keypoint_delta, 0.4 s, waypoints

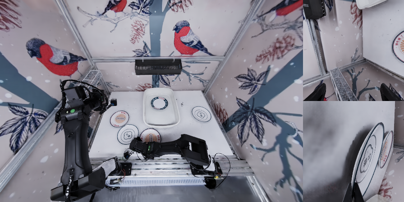R -141 757 224, -55 66 51, -44 -75 50, 5. L -296 432 392, 11 52 85, -6 85 -52, 83. Camera 794, -1 77 64, 100 1 0

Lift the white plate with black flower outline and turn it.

R527428510472490479490502486 L500500500500504498500497503
